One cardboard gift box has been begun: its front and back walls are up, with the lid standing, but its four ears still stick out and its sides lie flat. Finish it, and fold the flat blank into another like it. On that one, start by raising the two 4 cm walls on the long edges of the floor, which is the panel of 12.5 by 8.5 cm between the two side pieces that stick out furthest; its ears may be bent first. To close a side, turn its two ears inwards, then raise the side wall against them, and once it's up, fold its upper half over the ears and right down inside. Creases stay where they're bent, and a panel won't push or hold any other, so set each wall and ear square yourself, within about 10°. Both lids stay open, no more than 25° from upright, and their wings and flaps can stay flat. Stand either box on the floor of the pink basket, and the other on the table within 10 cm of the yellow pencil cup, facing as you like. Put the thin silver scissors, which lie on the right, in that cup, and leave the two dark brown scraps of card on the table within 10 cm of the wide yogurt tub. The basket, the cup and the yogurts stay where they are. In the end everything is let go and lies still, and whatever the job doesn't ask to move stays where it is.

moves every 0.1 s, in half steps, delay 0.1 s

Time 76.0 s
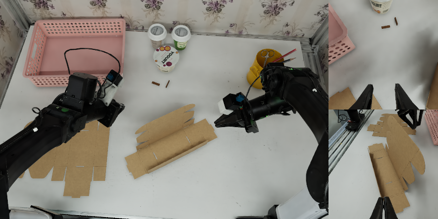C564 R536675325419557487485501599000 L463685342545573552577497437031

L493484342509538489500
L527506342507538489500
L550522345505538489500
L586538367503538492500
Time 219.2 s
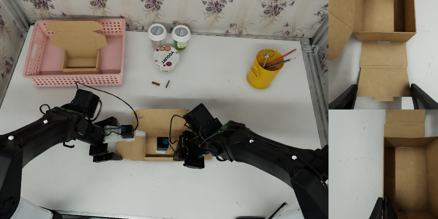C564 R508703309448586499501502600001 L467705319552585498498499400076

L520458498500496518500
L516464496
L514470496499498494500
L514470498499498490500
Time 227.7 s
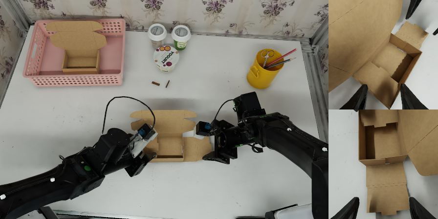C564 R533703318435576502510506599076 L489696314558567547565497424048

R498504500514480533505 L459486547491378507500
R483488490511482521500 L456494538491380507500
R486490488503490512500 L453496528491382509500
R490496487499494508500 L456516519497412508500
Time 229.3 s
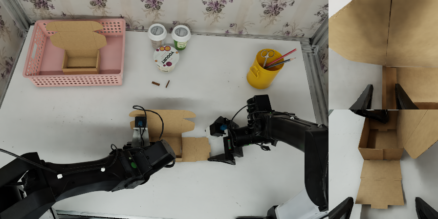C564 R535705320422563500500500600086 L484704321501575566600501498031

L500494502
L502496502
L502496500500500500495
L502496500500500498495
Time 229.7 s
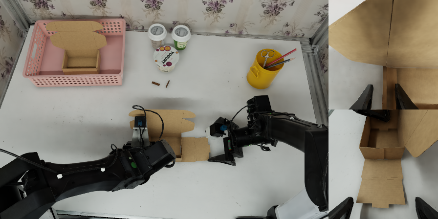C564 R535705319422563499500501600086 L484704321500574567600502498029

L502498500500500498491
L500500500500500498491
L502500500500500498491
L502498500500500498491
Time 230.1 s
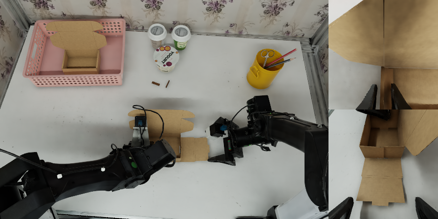C564 R535705319422563499500501600086 L484704321500574567600502498017

L502498500500500498493
L502498500500500498495
L502500500500500498495
L502500500500500500495
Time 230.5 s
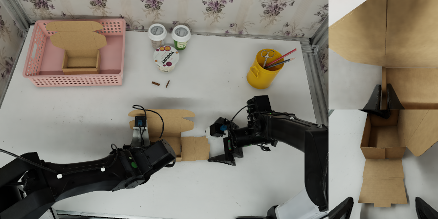C564 R535705319422563499500501600086 L484704321500574567600502498005

L502500500500502500495
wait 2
L502498500500502500506
L502496500
L502496500
L502496500
L502496500
L502496500
L502496500
L502496500
L502496500
hold
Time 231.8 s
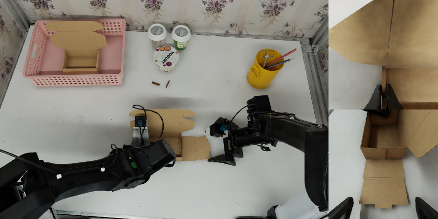C564 R535705319422563499500501600086 L484703321500574567600501498005

hold
hold
hold
R498508496
R495514495
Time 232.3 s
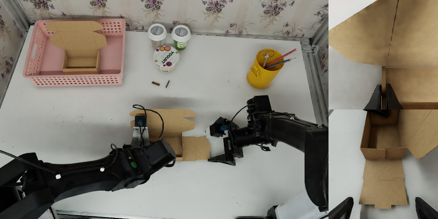C564 R535705319422563499500501600086 L484703321500574567600501498005

R493520493
R492516497
R492518503
R495520505
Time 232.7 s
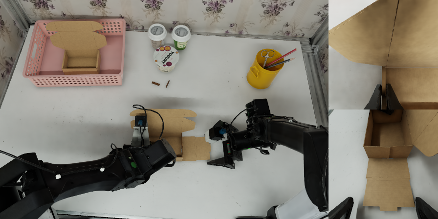C564 R534707317422563499500502600086 L484703321500574567600501498005

R497524506
R496526502
R496522500
R496516500
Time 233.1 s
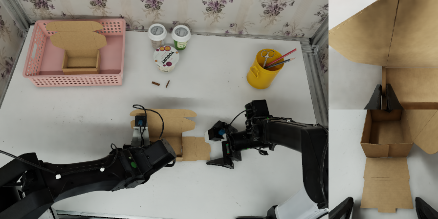C564 R534709318422563500500500600086 L484703321500574567600501498005

R496512500
R498512500
R498512498
R498510498
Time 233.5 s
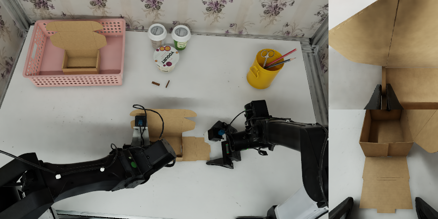C564 R534710318422563500500501600086 L484703321500574567600501498005

R498506500
R500506498
R502506498
R502504498
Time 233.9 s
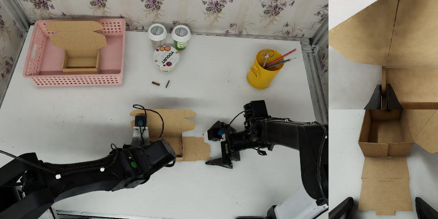C564 R533710318422562500500500600086 L484703321500574567600501498005

R502504498
R502502498498498498495
R502502498498498498495
R502502498498500498491
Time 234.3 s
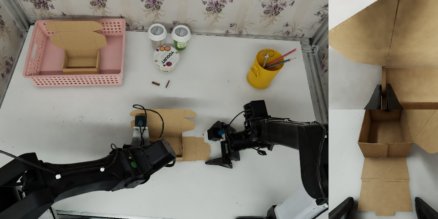C564 R533710318421562500500500600084 L484703321500574567600501498005

R502502496498500498491
R500492496498500486491
R500482496499500476491
R495468495499500460491
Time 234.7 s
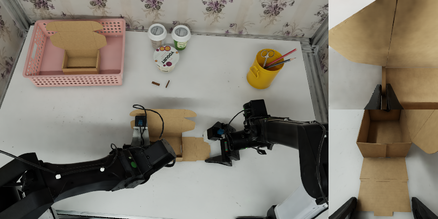C564 R533710319423564500500500600076 L484703321500574567600502498005

R493456495498500452495
R487448495500500448495
R486444498500500448495 L502498504
R483450496501502456506 L504496503
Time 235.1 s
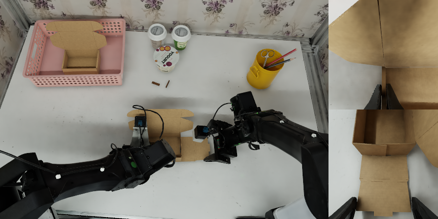C564 R532706318443582498500502600076 L483703321499575566600503498005

R483452496499502462500 L506496503
R489464493499502478500 L506496503
R491470495501500492500 L506496503
R495478495 L504496503
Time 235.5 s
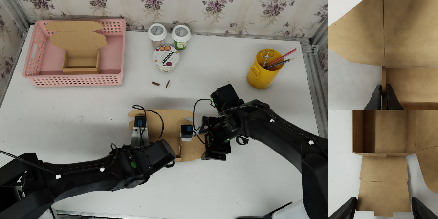C564 R530702318463593498500502600076 L483703321499575566600503498005

R492478499501500506500 L504498502
R488476497501498508500
R486476498501498510500
R486476498501498510500
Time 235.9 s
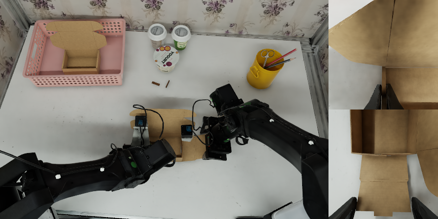C564 R531702319465594499501502600076 L484703321501574567600502497005

R486478498501498510500
R488484497501498508500 L496502500
R490492499501498506500 L496502498
R496498498 L496502498
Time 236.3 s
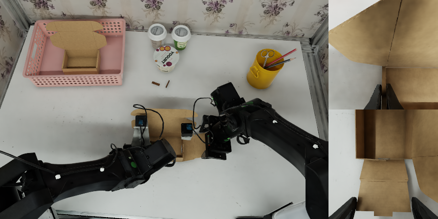C564 R530700319462593499501501600076 L484703321501574567600501497005

L496502498
L496502498
L496502498
L496502498
L496502498
L496502498
L496502498
L496502500
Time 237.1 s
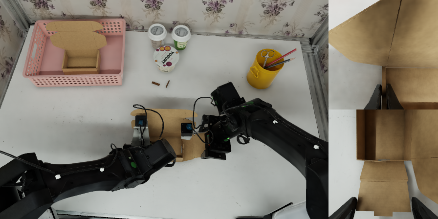C564 R529699319461592499501501600076 L484703321501574567600501497005

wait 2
R502504498
R502504498
R502504498
R502504498
R502504498500498498514
R502504498500498498512
R502504500498500498508
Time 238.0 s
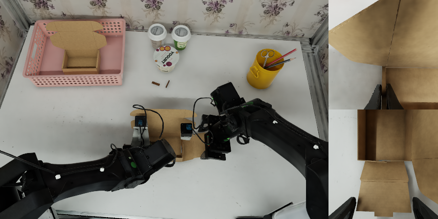C564 R528699317461592498498501600086 L484703321501574567600501498005

R507502505
R507502505
R505502507
R531488508500506504500
R556474509501504506500
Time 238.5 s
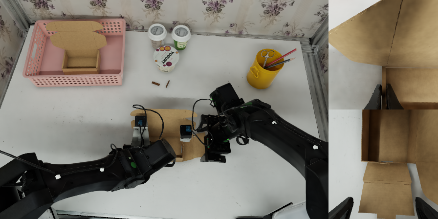C564 R529699317460592498498502600087 L484703321501574567600501498005

R559488507500502530500
R547502502504498552500
R516526498507494572500
R490536503510492583500
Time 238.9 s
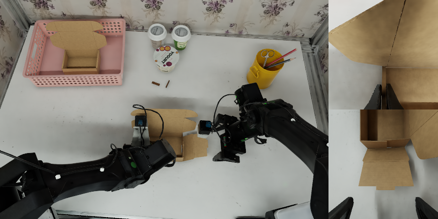C564 R540701317444583496505508600087 L484703321501574567600500498005

R465532514516492581495
R454520518519492574495
R446498523523494554491
R445488525522496536491
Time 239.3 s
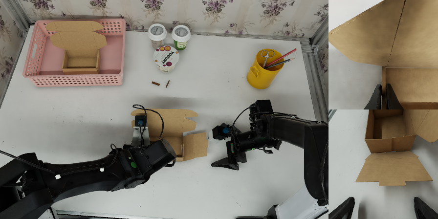C564 R536708316421561495501510600081 L484703321501574567600500498005

R444482523519498520491
R444484517512500513491
R444482517507504507491
R442478517507506505491
